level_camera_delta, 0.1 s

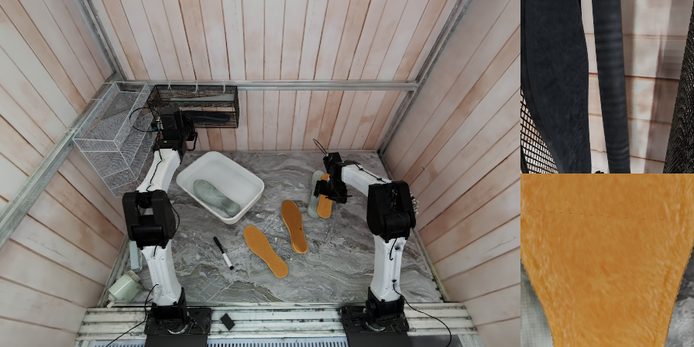R 284 861 570, 0 98 18, 95 5 -29, 84. L -279 580 754, 0 26 97, 0 -97 26, 5. Camera 892, 0 77 64, 100 0 0

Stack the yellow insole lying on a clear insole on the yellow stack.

R500517500501499500501 L504513528498501499495
